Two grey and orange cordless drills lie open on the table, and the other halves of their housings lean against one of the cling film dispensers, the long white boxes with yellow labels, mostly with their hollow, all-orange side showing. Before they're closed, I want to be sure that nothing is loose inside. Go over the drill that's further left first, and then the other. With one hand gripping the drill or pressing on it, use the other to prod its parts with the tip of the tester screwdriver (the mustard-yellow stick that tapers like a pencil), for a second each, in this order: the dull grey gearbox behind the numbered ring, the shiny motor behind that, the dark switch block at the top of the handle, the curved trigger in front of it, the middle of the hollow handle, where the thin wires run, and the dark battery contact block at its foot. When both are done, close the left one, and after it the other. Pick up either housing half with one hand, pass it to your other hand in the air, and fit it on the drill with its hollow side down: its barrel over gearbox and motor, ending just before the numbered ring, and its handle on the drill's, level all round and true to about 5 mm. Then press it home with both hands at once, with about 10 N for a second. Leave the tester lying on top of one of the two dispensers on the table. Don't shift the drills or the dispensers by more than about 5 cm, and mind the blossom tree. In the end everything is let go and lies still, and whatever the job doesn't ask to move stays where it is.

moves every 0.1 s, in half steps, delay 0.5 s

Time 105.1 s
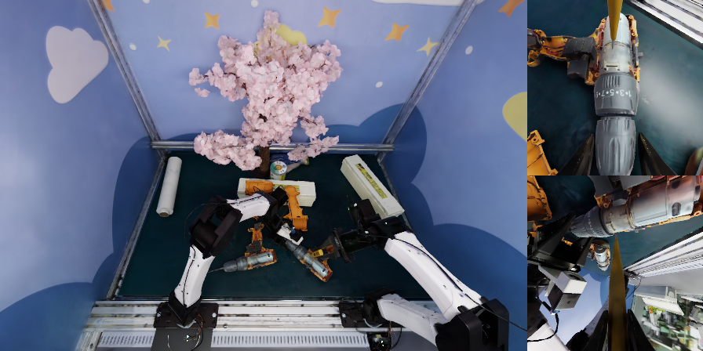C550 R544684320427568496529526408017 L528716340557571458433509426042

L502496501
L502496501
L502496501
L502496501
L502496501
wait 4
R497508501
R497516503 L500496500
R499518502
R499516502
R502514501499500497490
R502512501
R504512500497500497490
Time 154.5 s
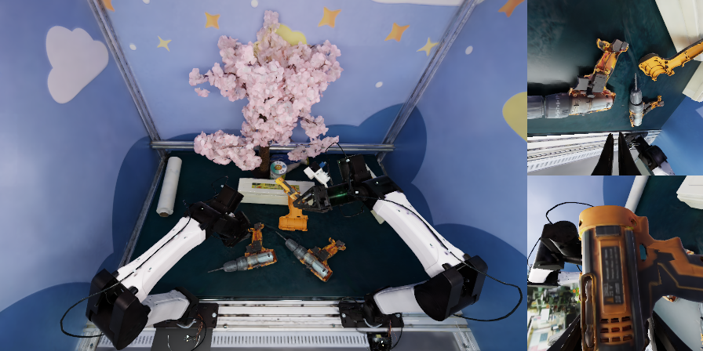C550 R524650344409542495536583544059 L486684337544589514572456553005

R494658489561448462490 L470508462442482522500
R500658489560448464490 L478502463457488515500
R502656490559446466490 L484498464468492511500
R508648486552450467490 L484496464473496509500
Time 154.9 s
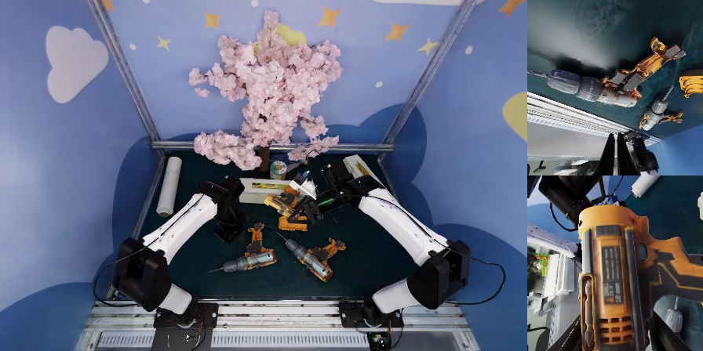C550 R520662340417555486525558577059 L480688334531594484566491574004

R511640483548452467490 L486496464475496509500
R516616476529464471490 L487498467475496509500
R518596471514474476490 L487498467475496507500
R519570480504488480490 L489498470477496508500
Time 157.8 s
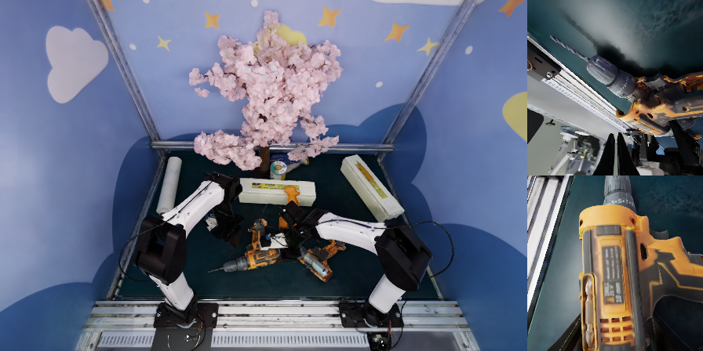C550 R510709329448584484479506598059 L476690329524588459558521578004

R493504506
R493506506
R493506506
R496506505
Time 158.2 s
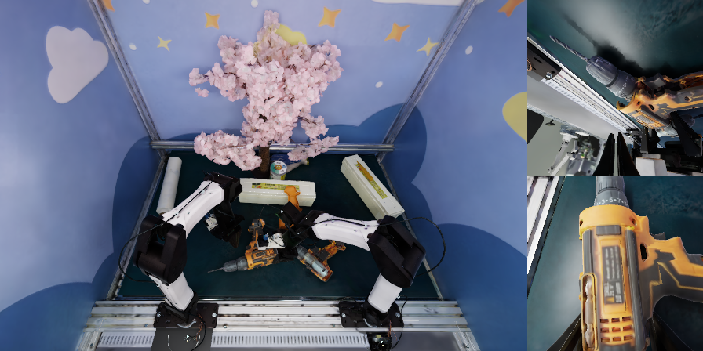C550 R508712330447584485480505598059 L476690329524588459558521578004

R497502503
hold
hold
hold
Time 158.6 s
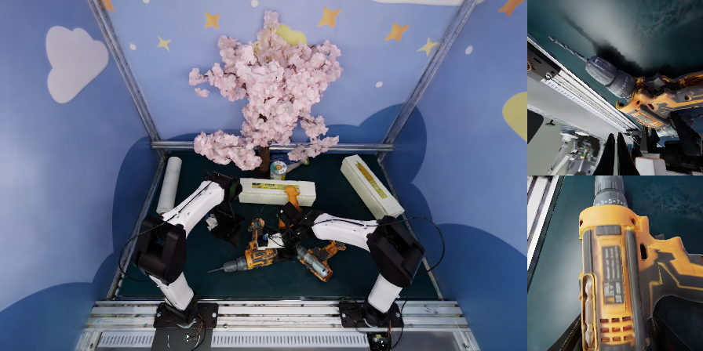C550 R508712330447583485480505598059 L476690329524588459558521579004

hold
R504502501500502500490
R506502502499504502490
R506504502
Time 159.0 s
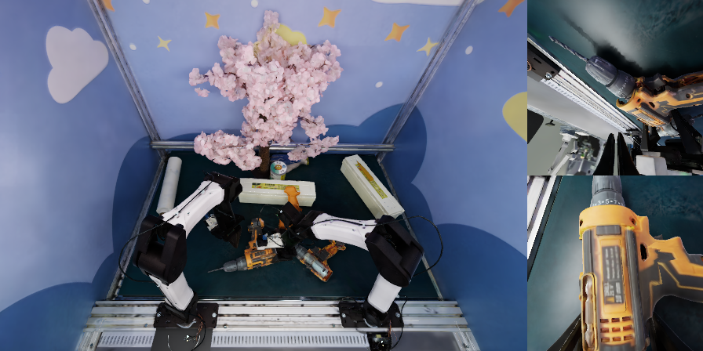C550 R507712331447583485480504598059 L476690329524588459558521579004

R505500504
R500496506
R500498506
R500500504
R502504505
R503504503
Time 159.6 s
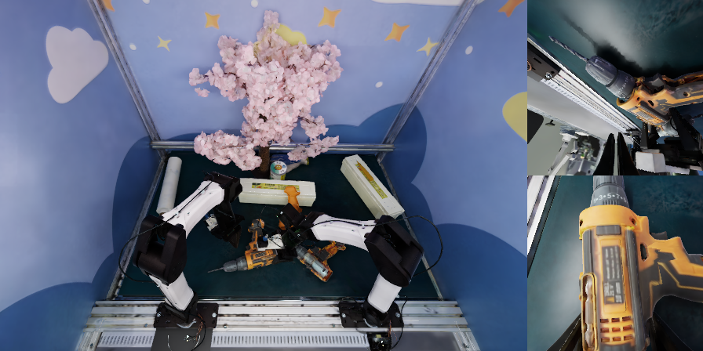C550 R508714330447583485480504598059 L476690329524588459558521579004

R505502504
R503500503498502499514
R503500503
R503500503
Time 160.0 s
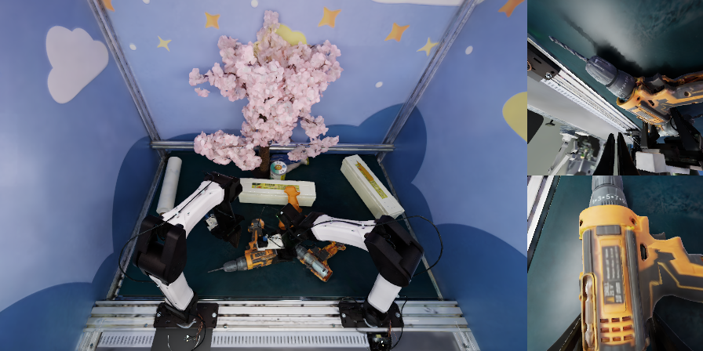C550 R507714330446583486480503598059 L476690329524588459558521579004

R503500503498502499492
R501500503498502499505
R502500501498502499507
R502500501498502499522
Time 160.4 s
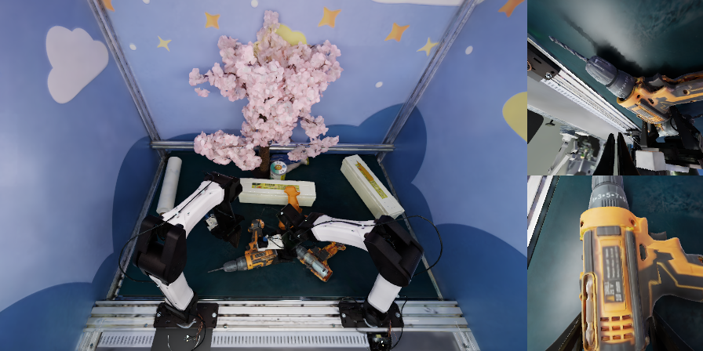C550 R507714330446583486480503598060 L476690329524588459558521579004

R503500499498502499516
R505496498496500499509
R506490496
R507476494495500496500
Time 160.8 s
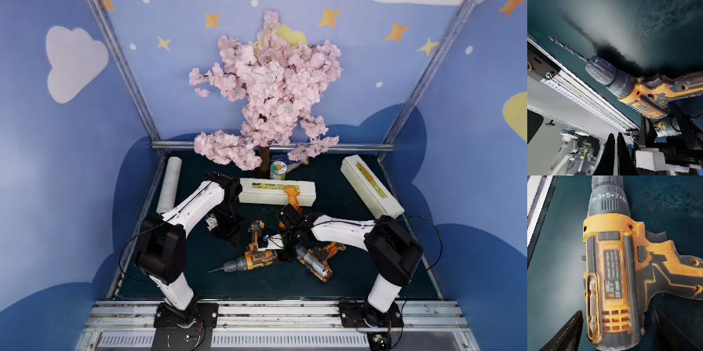C550 R507714330446583486480503598068 L476690329524588459558521579004

R504462495
R505448498501498498500
R508442497503496497500
R529448488512486487500
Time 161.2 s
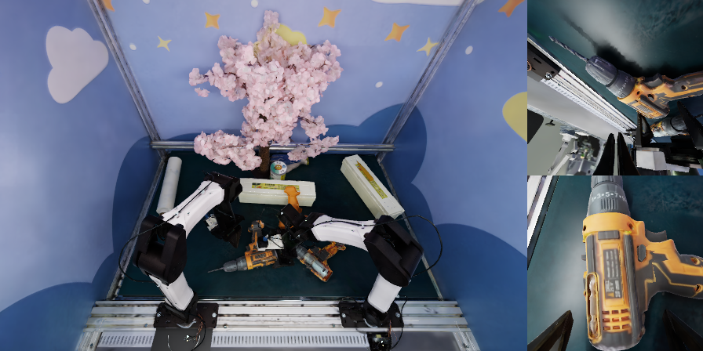C550 R508714330447583486480504598090 L476690329524588459558521579004

R546456482520474476500
R566460470528456462479 L501500503503502499500
R580460461533444449479 L500502504504504500500
R571456464539434447469 L501510524517516496500
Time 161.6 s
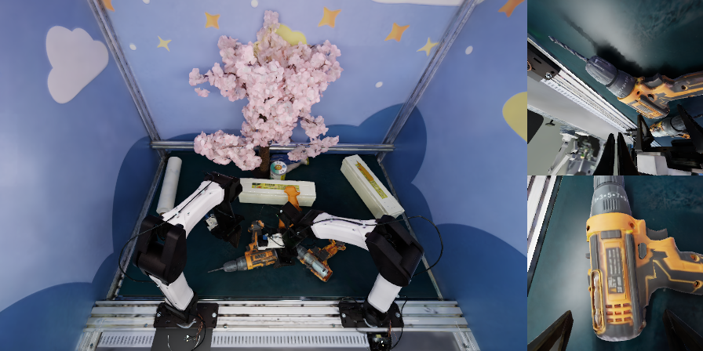C550 R509712330449584483481508598090 L476690329524588459558521579004

R563454471543430446481 L499516545526530493500
R537460489549432448471 L508530566539550490500
R513464501552434450481 L517538580548564489500
R475478507555432453471 L531542588552574489500
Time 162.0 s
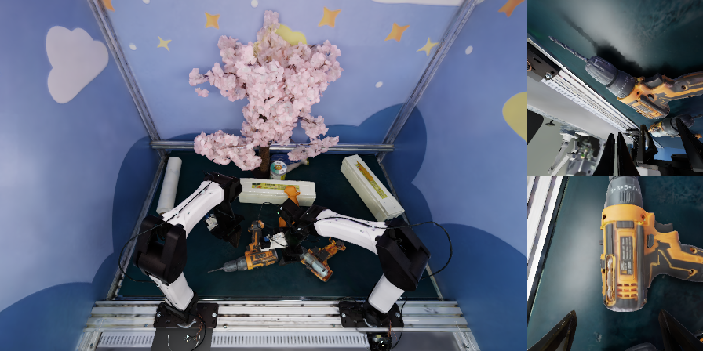C550 R513707329457589485474504597081 L476690329524588459558521578004

R448496511555432453481 L544542589554580489500
R434508510550426455482 L562538587553578491500
R427504510545422458491 L573536587552574493500
R440494526530428467500 L585526579546558493500
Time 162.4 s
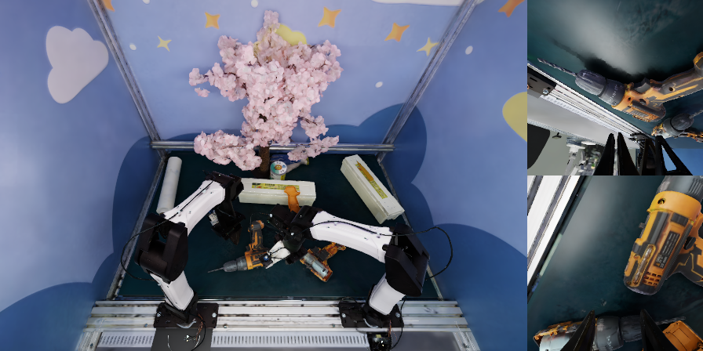C550 R517701324485599496442494581038 L476693334521591465570511571004

R454488540517434474500 L590518571540542490500
R484504535508458480500 L566520546526524493500
R507520526504478484500 L537528526515512495500
R517522511503490486500 L517520516508506497500
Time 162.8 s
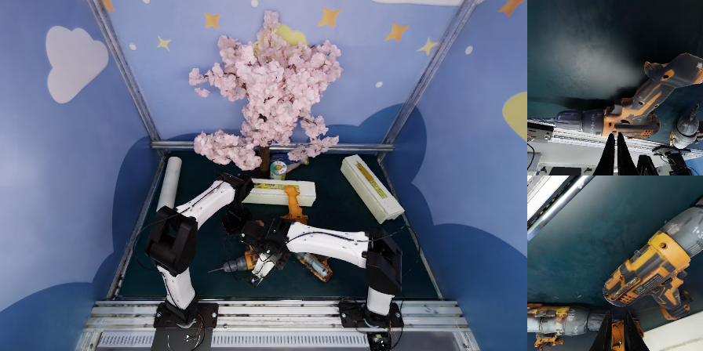C550 R507701323499599516419490557010 L481700343516596476589497546004

R516516504502494490500 L508514512507502499500
R516510504504494491500 L506508507
R516508504504494491500 L504506506
R516508502504494491500 L505506504
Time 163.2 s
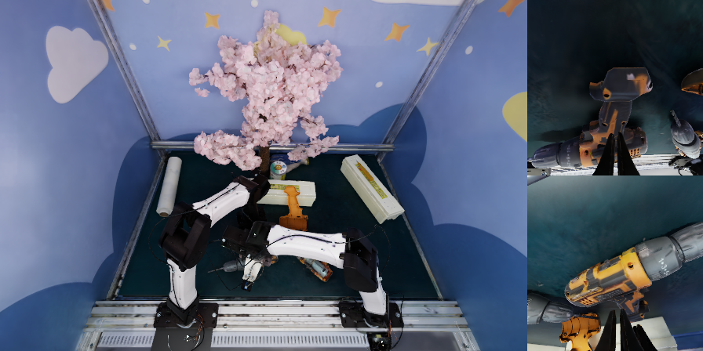C550 R495702326501596526404494528003 L493705351514598489597488520004

R516506502504496491500 L505506504
R514504501503496493500 L503504503
R508502501
R506500500
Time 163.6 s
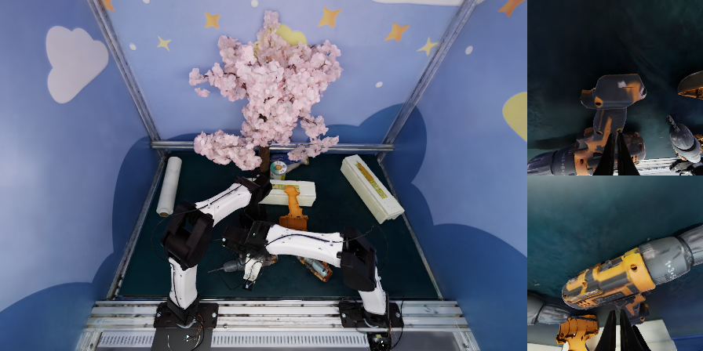C550 R495703327502596526404495526003 L494707352515598490597487519004

hold
hold
hold
hold
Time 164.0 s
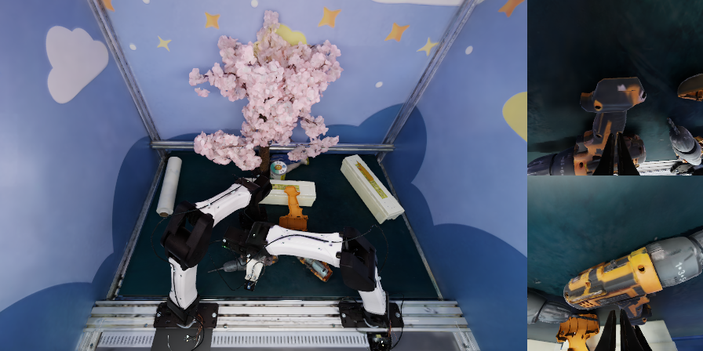C550 R496704327504596528403497524003 L494708353515599492597487519004

hold
hold
hold
hold
R496506499 L502504501
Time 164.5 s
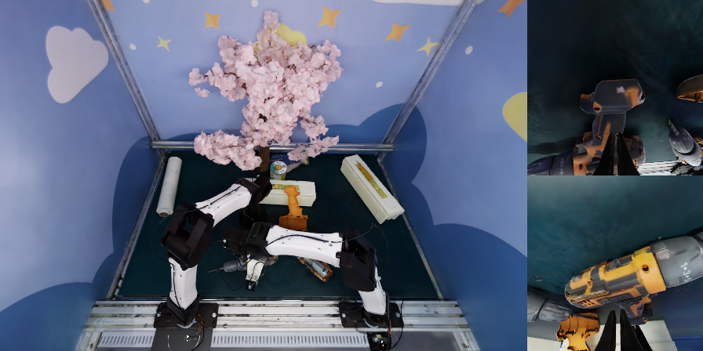C550 R497704328505596528403498524003 L494708353515599492597487519004

R494512498500502504500 L503510503501502498500
R500518496 L500516500
R500522494 L496520499
R498516495500502504500 L493518495
R493508495500502506500 L494514498500500500500
R496510494499502504500 L494510498
R497514490497502503500 L494508500499500502500
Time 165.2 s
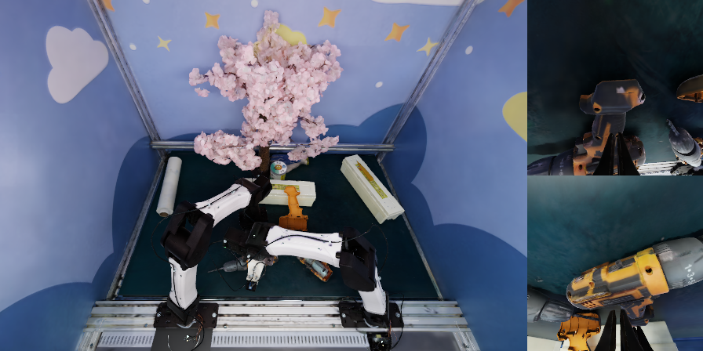C550 R497705327506596528403499524003 L494708353515599492597487519004

R500518489496502500500 L493512497
R502522490 L491516496496500505500
R502522490 L491516496
R502522490 L491516496
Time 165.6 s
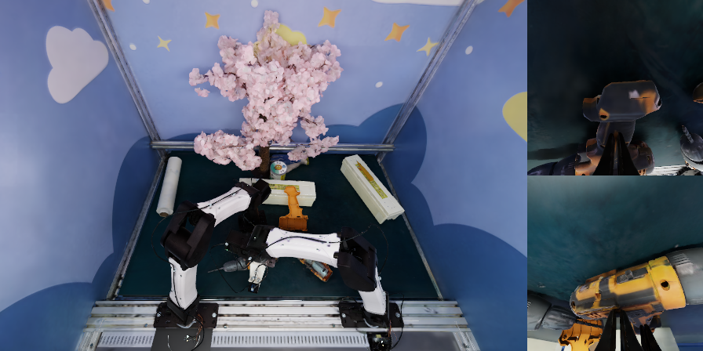C550 R499708327507596527403501523003 L493712351514599491598488518004

R502522490 L491516496
R502522490 L491516496
R502522490 L491516494
R502522490494502498500 L491516494
R502522490494502498500 L491516494
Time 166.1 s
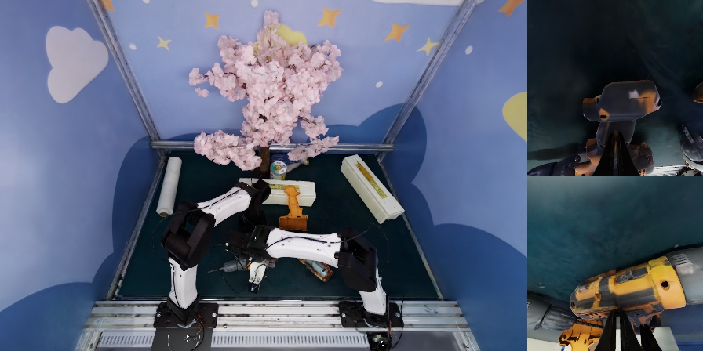C550 R499708327507596528403500523003 L493712351514599491598488518004

R502522490 L491516494
R502522490 L493516495
R502522490 L493514495
R502522490494502498500 L493514495
R502522490 L491514494
R502522490 L491514494
R509528488493502495500 L488520491495500507500
R513532488490500492500 L486526488494500510500
R513532488490500492500 L486526488494500509500
R513532488492502493500 L485526490493500508500
R512532487492500493500 L485526490493500508500
R512532487492500493500 L485526490493500508500
R512532487492500493500 L486526488494500509500
R512532487492500493500 L486526488494500509500
R512532487492502493500 L486526488494500509500
R512532487492502493500 L485526490493500508500
R512532487492502493500 L485526490493500508500
R513532488492502493500 L486526488494500509500
R513532490492502493500 L486526488494500509500
R513532490492502493500 L486526488494500509500
R512532487492502493500 L485526490493500508500
R512532487490500492500 L485526490493500508500
R512532487492500493500 L485526490494500509500
R509520493494500493500 L490516492496500505500
R506510496497500497500 L496508494497500503500
R508498497 L497496492
R509486495 L495486491
R509474495 L493474491
R509462495498500495500 L491462490
R494446500501502503500 L494446493
R487438501501504507500 L501430503501500498500
R495446507503520519500 L510436513505500493500
R504452510506534528500 L510450513507500492500
R529448514508554540507 L508462507505500493500
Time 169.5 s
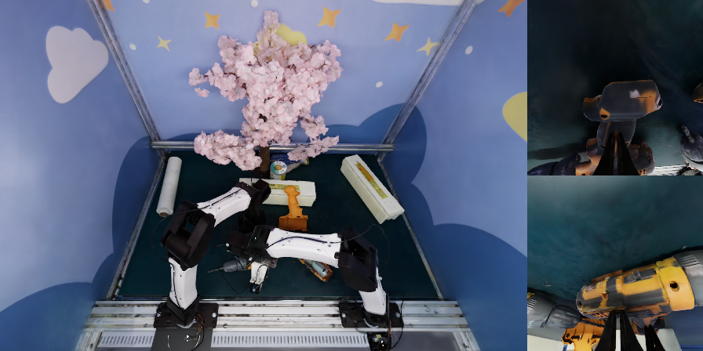C550 R501708326510596527403503523003 L492712351513599490598489518004

R546438520510568549507 L508464507507500494500
R559434526510578556515 L508464507507500492500
R559434526511582558512 L510464508507500492500
R562444523508582559518 L510464508507500492500
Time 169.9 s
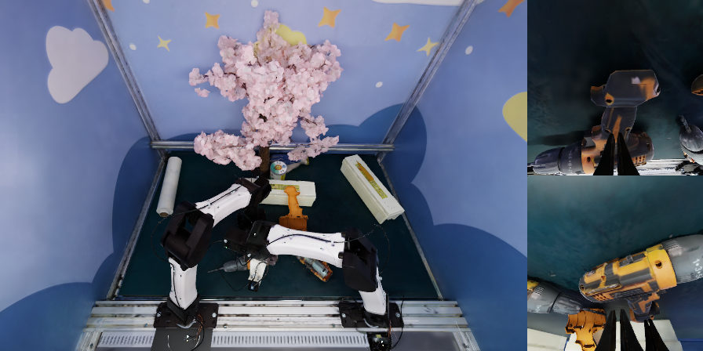C550 R500702326509596527403502525003 L492708350511599488598491518004

R563450519508582559512 L510464508507500492500
R566454518507580559517 L508468507507500494500
R563454519508580561512 L505478504504500495500
R564454517508580561518 L502492501
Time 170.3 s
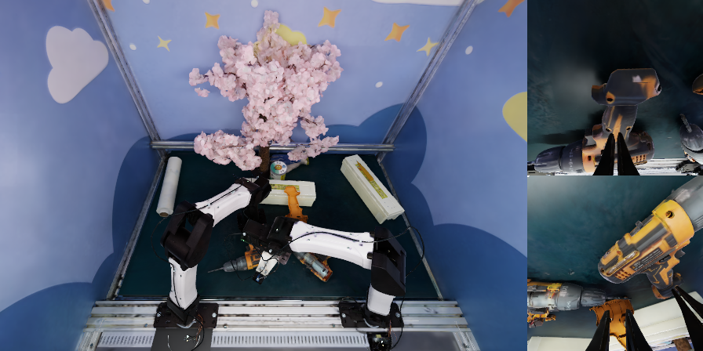C550 R511696329502595530417485554016 L491707350510599488598492518004

R566456518508580561512
R566452518508578561518 L499506504500498500500
R568452519510578560512 L496506509503496503500
R568450519510576560518 L508502523520492510505
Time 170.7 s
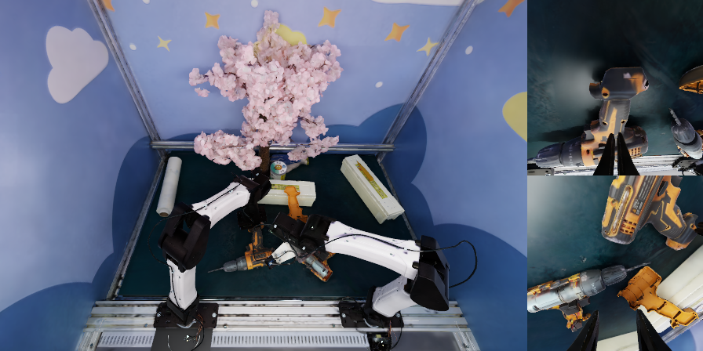C550 R525691331496594534444469577035 L492704351512599491598489518004

R567448520510576560512 L517500537536488517505
R566450524508576559518 L545488550563486521519
R564454523508576559512 L568474557582484522517
R563460521507574559515 L581462561594482518525
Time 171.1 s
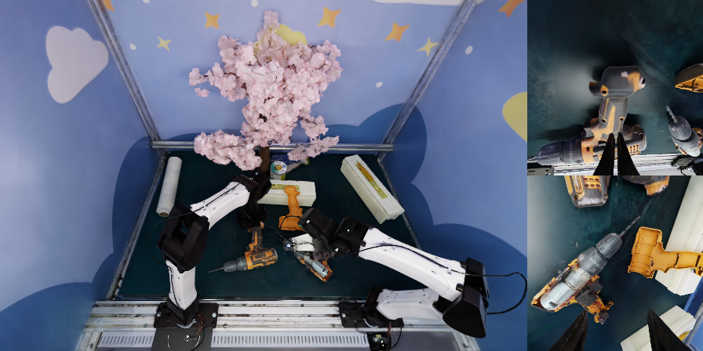C550 R542685333489590542492457590061 L492703351513599492598489518004

R563462519507574559510 L583458566600480514517
R562460518508574559506 L580462575602482513525
R562458518509572558500 L579466581604482514517
R562458518511572558500 L581476584602482513524
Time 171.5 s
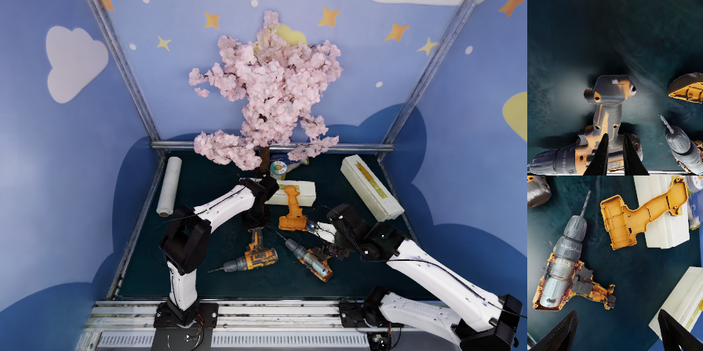C550 R555680335487585551533455583080 L495703354507600503598493518015

R562456518514570557500 L584486581600482514516
R561452516517566554500 L579484566595482510508
R561448516519564551500 L577476550589482508500
R548450515521548539500 L561482531569486504500
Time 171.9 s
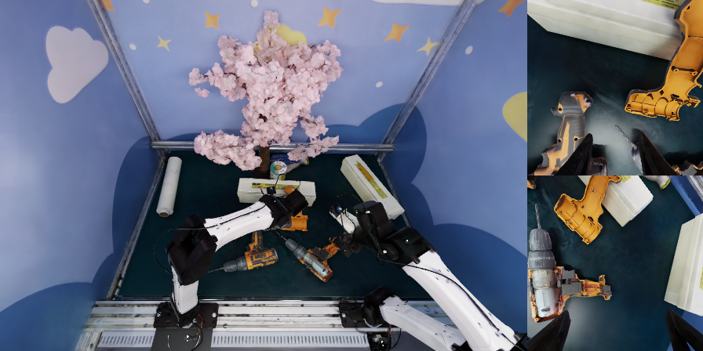C550 R569675338490581558572466560095 L511696358500589545599493513048

R536448517522536526500 L546496514551488503500
R512450518521518517500 L522498509532490502500
R501452518521508513500 L512498509522492500500
R494456519520504510500 L505498509515492500500
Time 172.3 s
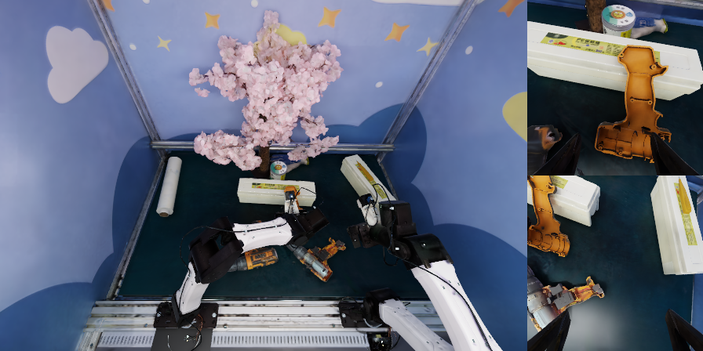C550 R584672339498578562597486520095 L526696367493558581599496512072

R495458517519502507500 L503502508512494498500
R493458517519500506500 L504506506509494499500
R493458519519500506500 L503510503508496501500
R495462517517500505500 L503512503506496500500
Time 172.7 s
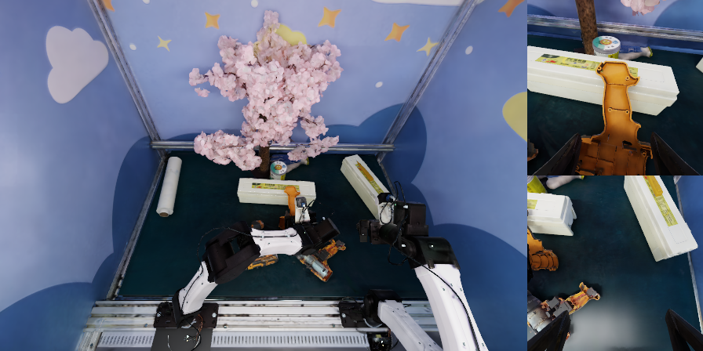C550 R591671339503578563600496501095 L532695368490539591599496513072

R497472514514500503500 L502510501
R498484510510500502500 L500504500
R500492506
hold
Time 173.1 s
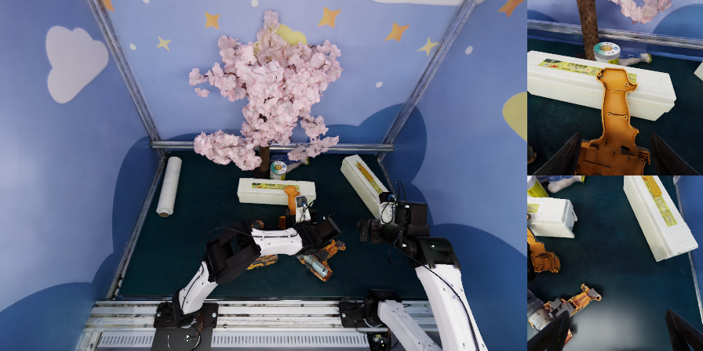C550 R591670339502577564600498499095 L533694369489536593599495514072

hold
R501504498
R501506498
R501506498
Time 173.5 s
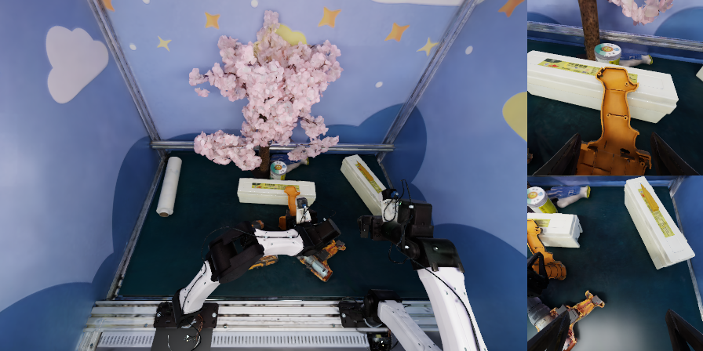C550 R590666341501573569600500500095 L533695369487534593599495515072

R501506498
R501506498
R501506498
R501506498
R501504498
R501504498 L506506522499508493500
R501504498 L512510546498516484500
R501504498 L506518561498516484500
R501504498 L494518573497510486500
L495512565499506491500
L500518549498504495500
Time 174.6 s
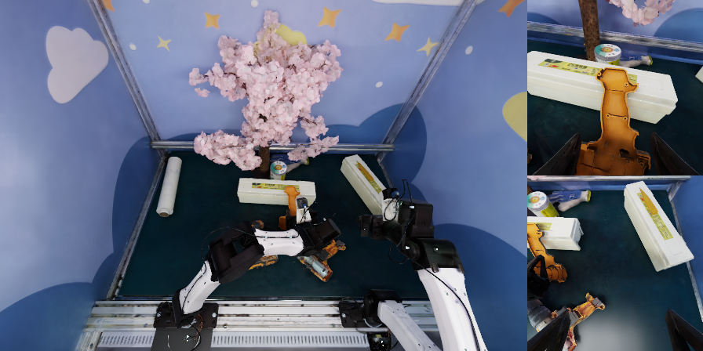C550 R590665341500571570600500499095 L533695370488533593599494515072

L505522530
L508516518
L510502513
L509496510
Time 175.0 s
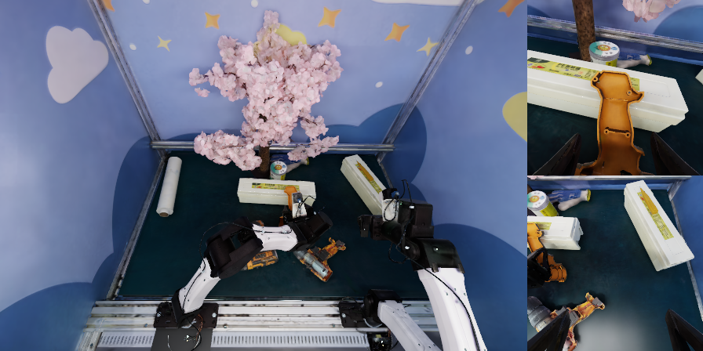C550 R590665341500572570600500499095 L531698378492535593599490512072

L507496509500502496495
L507496509500502496495
L507496509500502496493
L507496509
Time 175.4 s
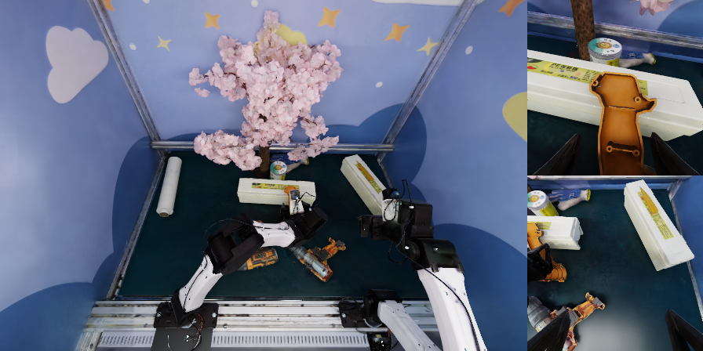C550 R590665341500572570600500499095 L530701381492536593599491512072

L506496507501502496492
L505498504501500498494
L504500501500500500489
L502502501500500500491
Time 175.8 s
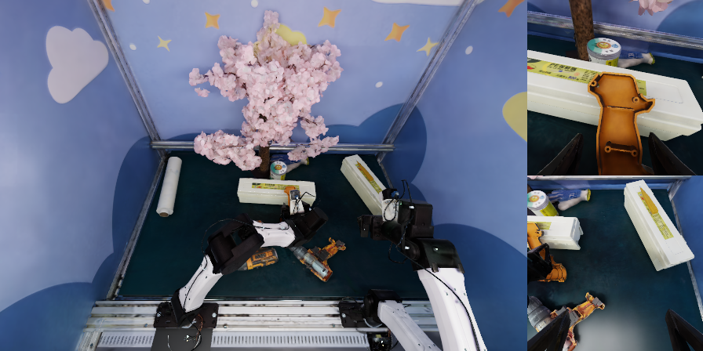C550 R590665341500572570600500499095 L531701381493536593599490511068

L498502499499500502476
L498502499499500502480
L496504499499500502490
L494506498499500504491
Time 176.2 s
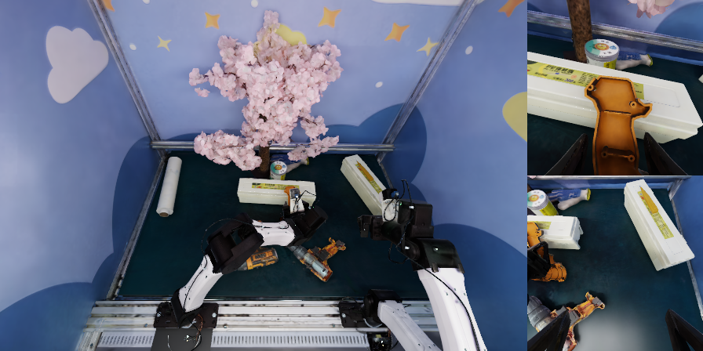C550 R590665341500572570600500499095 L531700382494536593599488511058

L493492491498500506491
L493478484496500505491
R497498503500498500500 L502444475495504496490
R492498503502494501500 L508410464493510484490
